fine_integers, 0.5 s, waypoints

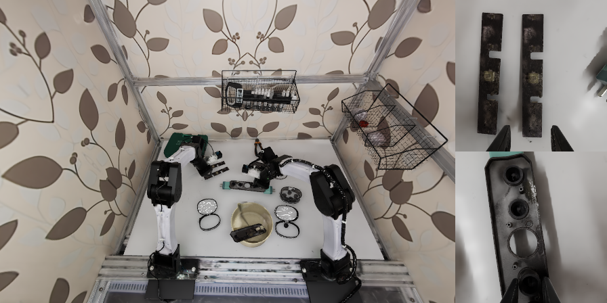R 374 -53 50, 13 42 -90, 96 -29 1, 20. L 451 196 53, 18 -25 -95, -87 -50 -3, 37. Camera -145 48 887, 66 4 -75, 1 -100 -4
37391,-5268,4955,-22661,-16870,-5355,2000,45053,19618,5343,25739,-14989,4310,3687

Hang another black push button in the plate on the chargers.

37114,-5468,4518,-22689,-16870,-5177,1654,45048,19599,5345,25728,-14989,4337,3800
